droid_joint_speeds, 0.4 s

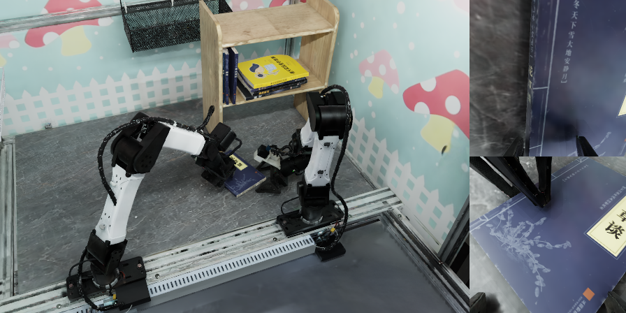R joints -18 85 17 -12 -55 -79, 208 -227 14, 35 74 -57, 91 -41 3, 92. L joints -61 120 79 -23 2 -86, 233 -117 22, 20 -38 -90, 38 -82 43, 38. Camera -726 236 1018, 70 -28 -66, -36 -93 1

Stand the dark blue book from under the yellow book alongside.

[0.36, -0.05, -0.13, 0.46, 0.03, 0.44, 0.00, 0.04, -0.22, -0.33, 0.11, 0.00, 0.03, 0.58]
